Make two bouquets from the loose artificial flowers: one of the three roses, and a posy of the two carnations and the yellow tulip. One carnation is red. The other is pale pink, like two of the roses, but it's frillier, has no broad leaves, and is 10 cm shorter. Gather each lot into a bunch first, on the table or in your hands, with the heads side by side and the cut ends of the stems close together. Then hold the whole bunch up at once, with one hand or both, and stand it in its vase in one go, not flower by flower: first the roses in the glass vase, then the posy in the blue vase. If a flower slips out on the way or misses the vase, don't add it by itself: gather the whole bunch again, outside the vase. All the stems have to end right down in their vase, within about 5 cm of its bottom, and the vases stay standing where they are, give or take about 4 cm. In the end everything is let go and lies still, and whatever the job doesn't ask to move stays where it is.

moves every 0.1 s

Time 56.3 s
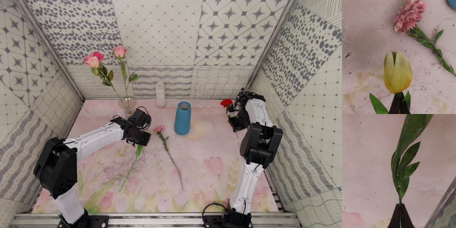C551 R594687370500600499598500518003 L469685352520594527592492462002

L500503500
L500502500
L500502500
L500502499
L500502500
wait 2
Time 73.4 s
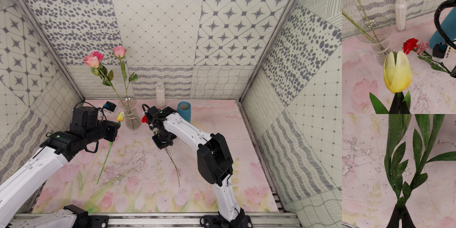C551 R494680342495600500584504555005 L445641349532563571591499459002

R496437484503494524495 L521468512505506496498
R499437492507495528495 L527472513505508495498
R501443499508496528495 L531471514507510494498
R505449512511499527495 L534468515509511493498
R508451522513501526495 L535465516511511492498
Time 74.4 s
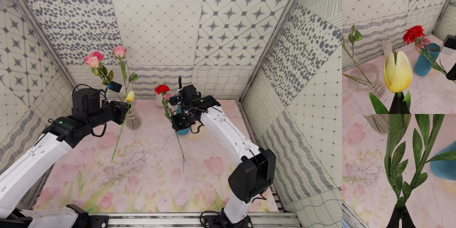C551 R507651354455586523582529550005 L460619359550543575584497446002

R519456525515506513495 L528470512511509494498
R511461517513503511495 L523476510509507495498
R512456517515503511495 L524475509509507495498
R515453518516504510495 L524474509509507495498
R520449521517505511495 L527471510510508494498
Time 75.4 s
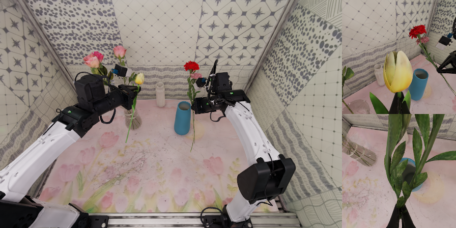C551 R531634372454572552588530536005 L472601366562522575577499436002

R526434512522505508495 L527469510511508493498
R522431506524502507495 L526468510512508493498
R524427503525502507495 L528466511512508493498
R523422499527500506495 L530464513513509492498
R523417495529500505495 L529467513513509492498
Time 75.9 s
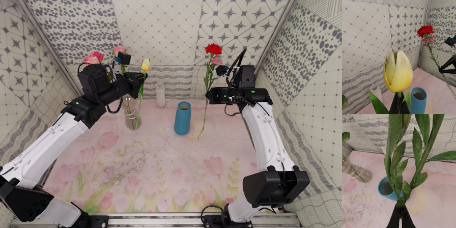C551 R545619376457559569590529532005 L480590371568506573573502432002

R514418490529497503495 L527472511511508493498
R505417485531492502495 L529469511512508492498
R499416482532489501495 L533465510514509491498
R491419482533486499495 L536465509514509490498
R483422482534484498495 L537466507514509490498
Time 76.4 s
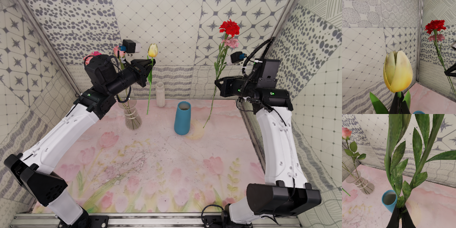C551 R548599374452539579588521543005 L488578377572490568569505428002

R475429485534481497495 L538468504514509490498
R472436487533480496495 L538469501513509489498
R467444492532479495495 L538472497513510489498
R463449495532479495495 L539475495512510489498
R458459501531478495495 L542482495511510489498
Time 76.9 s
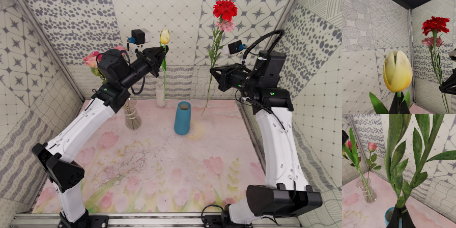C551 R539585374437518576577502564005 L500566377575470559563508423002

R457470506529478495495 L544488494511510488498
R459480508526480495495 L540500497508508491498
R463484506524483496495 L533509501505506494498
R468484502521485497495 L525510503503504496498
R476484498518489498495 L518507502503503497498
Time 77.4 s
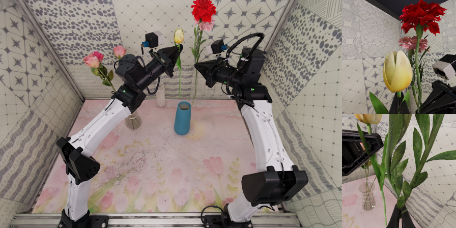C551 R526584379424508564563485576005 L512566377576459551558509419002

R481489498515491499495 L513504500502502498498
R484491497512493499495 L511504499502502498498
R485494497510494499495 L510504499
R486496498508495499495 L510506500
R487497498507496500495 L511508501
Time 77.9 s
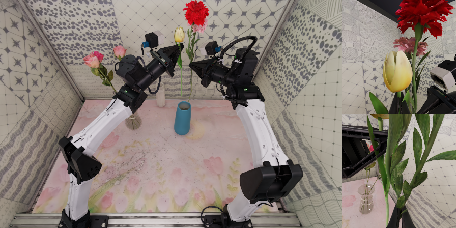C551 R521585381420504560558479578005 L512565376575456549558509419002

R488498499507496500495 L511509502
R489498499507496500495 L510509502
R490497499506497500495 L507507502
R493495497506497500495 L503502501
R494493496506497500495
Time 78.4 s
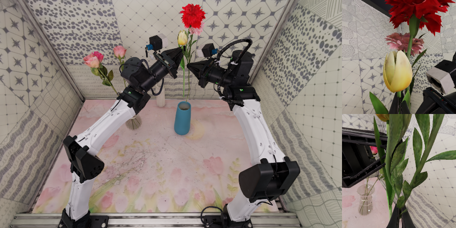C551 R519586382420503559557477579005 L515567377576456548557509418002

R494493495505497500495
R494494495505497500495
R494495495504497500495
R495495495504498500495
R495496495503498500495
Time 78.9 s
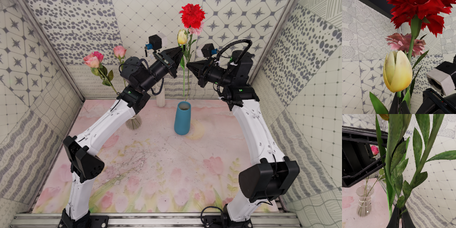C551 R519586382419501559557475578005 L514566377576456548557509419002

R496496495502498500495 L501502500
R497496495 L500502500
R498496495 L501502500
R498497496 L501503500
R498497496 L501503500
R499497496 L501503501
R499497497 L501503500
R499497497 L501502500
R499497497 L501503500
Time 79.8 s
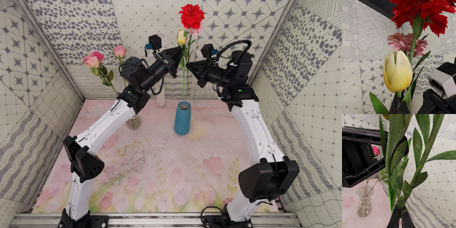C551 R518586382419501558556475579005 L514566377575455548558509419002

R499497497 L501503501
R499497497 L501503501
R499497497 L501502500
R499497497 L501502500
R499497497 L501503501
R499497498 L501502500
R499497498 L501502500
R499497498 L501502500
R500497498
R500502499 L500506500
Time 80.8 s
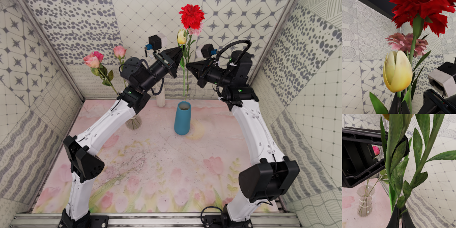C551 R518586381419501558556475579005 L514566377575455549558509419002

R500507500 L499510500498501500498
R500512500500500500495 L499513500
R500514501 L498511499498501498498
R506518507499502502495 L495504496501501496498
R506518507 L494503496502501496498
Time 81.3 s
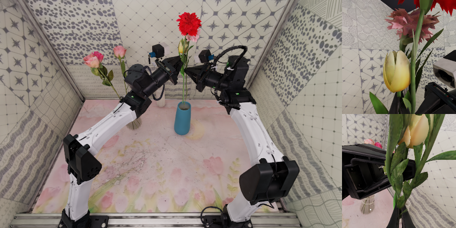C551 R517592381418503557555476580005 L516577379576461551557506418002

R506519506500502502495 L494503495502501496498
R506519506500501503495 L494503495502501496498
R507518506500501503495 L495502495502501496498
R508517506500501503495 L495501495503501496498
R508517506500502503495 L496501495503501496498
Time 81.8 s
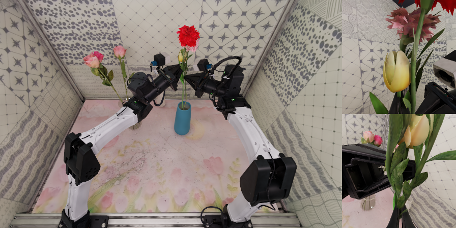C551 R517601382418504557555478581005 L516586381577463552558504418002

R508517505500502503495 L496501495503501497498
R509521506499502504495 L497504495503501497498
R509524506499502504495 L497507495502501497498
R510531506499502504495 L497515496502501497498
R511536507498502504495 L498520496502501497498
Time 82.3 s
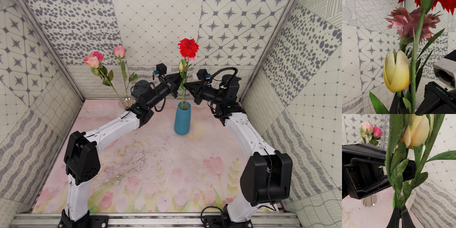C551 R518613382418504557555482581005 L517598382578466553557502418002

R511539507498502504495 L498523496502501497498
R511541507499502504495 L498523496502501497498
R511536508499502504495 L498515496502501496498
R511537510498502504495 L499514498502500496498
R511536511497502503495 L499514500503500496498
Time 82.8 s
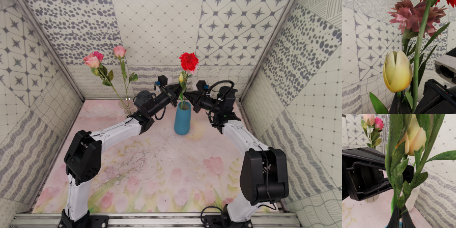C551 R518624381417502556555483582005 L517611381579470554557500417002

R512539512496503503495 L499515501502500496498
R513537512494503503495 L500514503502500496498
R513535512494504503495 L500512503502499497498
R513532512494504503495 L499508502503499497498
R512530511494504502495 L499507502503499497498
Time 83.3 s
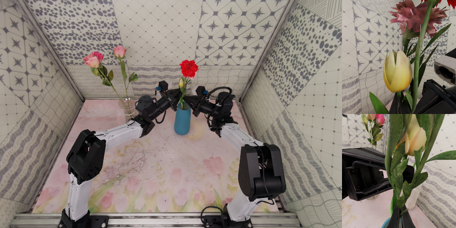C551 R518631381416501555554484583005 L517617381579471554556499417002

R513528511494504502495 L499505502503499496498
R513528512494504502495 L499505502503499496498
R513529511493504502495 L499506502502499497498
R513527511493504502495 L499504503502499497498
R513527511493505502495 L499503502502499497498
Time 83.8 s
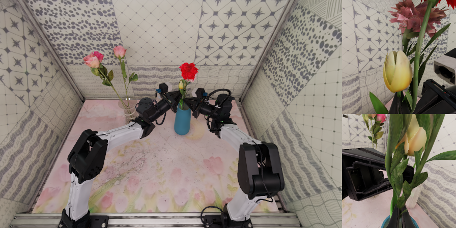C551 R518633381416501554553484583005 L517620381579471554556499417002

R513528511493505502495 L499504502502499497498
R513527511493505502495 L499504503502499497498
R513526512493505502495 L499502503502499497498
R513524512493505502495 L499500503502499496498
R513523511493505502495 L499499503502499497498
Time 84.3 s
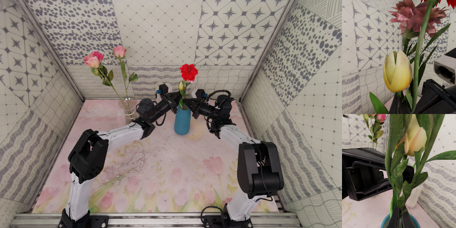C551 R518634381416501554553484583005 L517621381579471554556499417002

R513523511493505502495 L499499503502499497498
R513523511493505502495 L499499502502499497498
R511520510494504502495 L499497502503500496498
R509514508495504502495 L498492500503500496498
R507506505497503501495 L497488499503500497498
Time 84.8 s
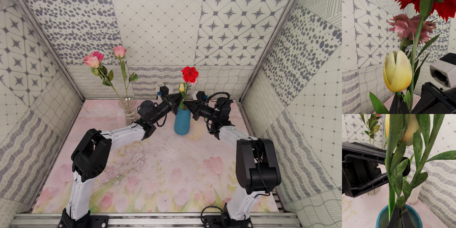C551 R520640383417502555555489583005 L518624382579471555556498417002

R505501504499503501495 L497487499503499497498
R503500503 L497488499503499498498
R502500502 L498490499
R502501502 L498492499
R502502502 L499493500
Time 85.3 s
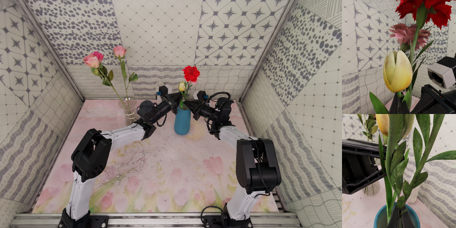C551 R521640383418502557556490582005 L518623381578468554556498417002

L499494500
L499495500
L499496500
L499497500
L499497500
L499497500
L499498500
L499498500
L499498500
hold
L499498500
L499498500
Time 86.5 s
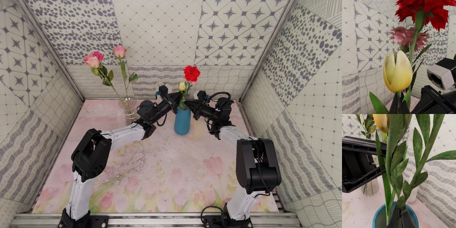C551 R521640384418502557557490582005 L518622381578468554556498417002

L499498500
L499497500
L499497499
R500501500500500499514 L499499499500500500514
L499500498500500500505
L499503499
R500500500500500500490 L499505499
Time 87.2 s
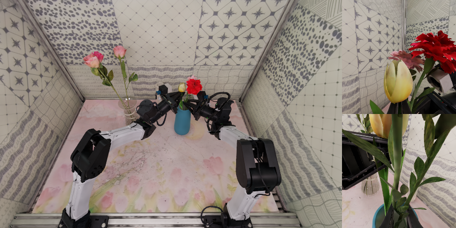C551 R521641384418503557557490582015 L518621381578468554556499417005

R500500500500500500490 L500508500
R500500500500500500495 L500508499
R500500500500500500515 L500509499500500500519
R500500500500500500515 L500508500500500500519
R500500500500500500509 L500508500500500500511
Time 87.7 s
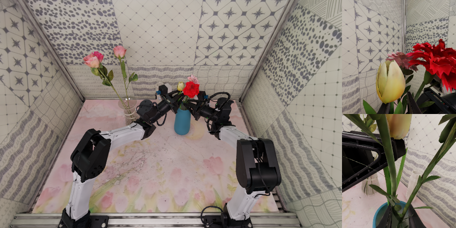C551 R521641384418503557557490582023 L518621381578468554556499417023

L500509500
L500509500
L500510500
R505499496 L495509497
R510498492 L491507493
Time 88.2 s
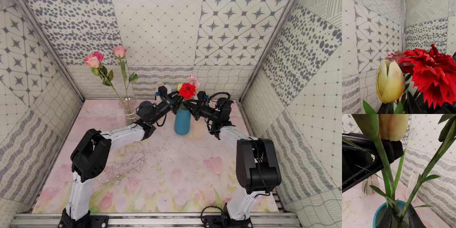C551 R521641383418503557557491582023 L517623380578468554556499417023

R519496487 L484501488
R524489483 L479487483
R530483476 L471476478503501498500
R532478471504498500500 L464473476503501497500
R521478475505497500500 L472480484503501498500
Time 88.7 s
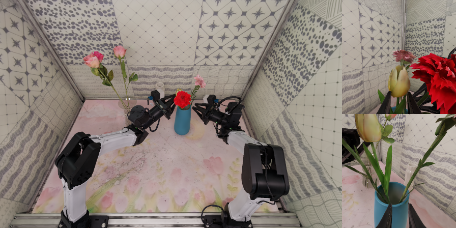C551 R533642378420505560560493580023 L508622373578469555557499418023

R520479474504496500500 L473486483
R522483473503496500500 L474492481
R522485472502496500500 L474499480
R524483473503497500500 L474492482
R519483475503497500500 L477489483
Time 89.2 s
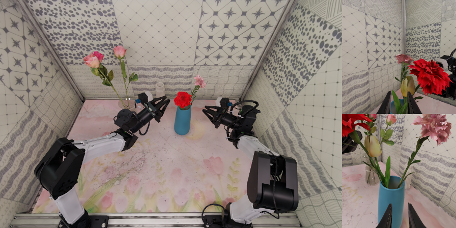C551 R544639371420504560559492580023 L498619367577468555558500419023

R515485476503496500500 L480493485499503499500
R512487479502496500500 L483495487499503499500
R509488482502497499500 L486497490498503499500
R507489484502497499500 L489499492498502499500
R505489485502497499500 L491500493498502500500
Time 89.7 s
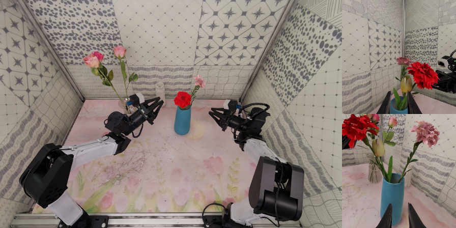C551 R550637366419503559559492581023 L492616362577467555558500418023

R505490486502497500500 L492500494
R504490487502498500500 L491499494
R505490487 L491500495
R504488488503498499500 L492501495498502500500
R502488489503498499500 L495502497498503500500
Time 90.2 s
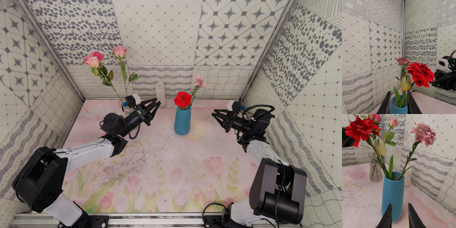C551 R553637364419503559558492581023 L489615360577467554558501418023

R499490491 L497502498498503500500
R498490492 L498502499498502499500
R498490493 L499502499498502499500
R498490493 L499502499498502500500
R499491494 L499502500497502500500
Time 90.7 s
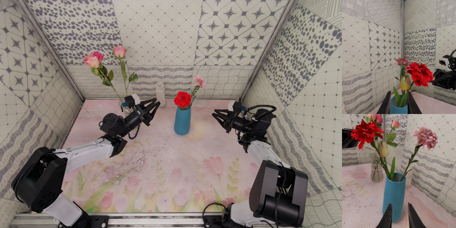C551 R552635363418503557557490582023 L488615360577467554557500418023

R499495496 L499502500
L499502500
L500503500
L501503501
L500503501
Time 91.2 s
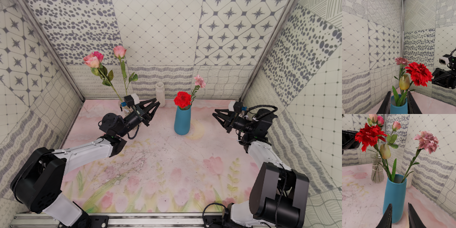C551 R552634362418502557557490582023 L488615360578467553556499417023

L500502501
hold
hold
hold
hold
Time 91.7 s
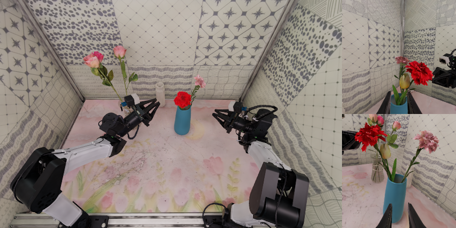C551 R552634362418502557557490582023 L488616360578468553556498417023

hold
hold
hold
hold
hold
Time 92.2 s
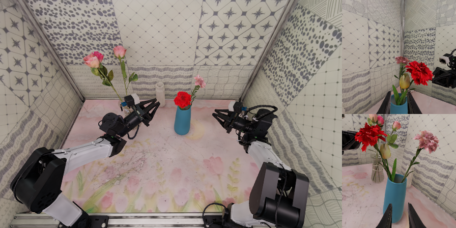C551 R552634362418502557557490582023 L488616360578468553556498417023

hold
hold
hold
hold
hold
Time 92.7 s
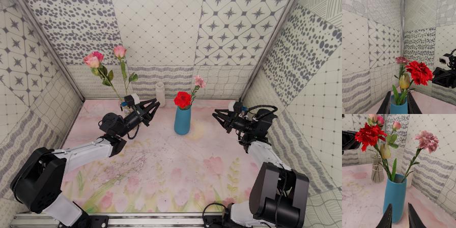C551 R552634362418502557557490582023 L488616360578468553556498417023

done
